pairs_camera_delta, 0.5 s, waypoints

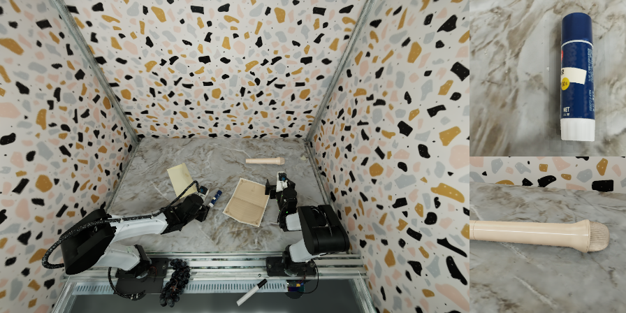R 215 122 914, -3 -59 80, 100 -7 -1, 94. L -153 235 879, 28 -3 96, 90 37 -25, 60. Camera 883, 1 -64 -77

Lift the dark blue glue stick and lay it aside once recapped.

R: position x=+0 y=+0 z=+0 | L: position x=+15 y=-3 z=-3 rotation rx=-1.0 ry=+2.2 rz=+1.4 grip=-1
